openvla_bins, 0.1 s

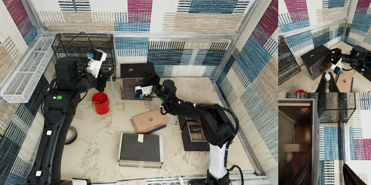R 33 -89 914, -61 -64 46, 5 -62 -79, 60. L -117 -82 642, 62 -40 68, 76 51 -39, 4. Camera 888, 3 -64 -77

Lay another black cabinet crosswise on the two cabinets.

126 126 131 127 129 129 163 128 128 128 128 128 128 0
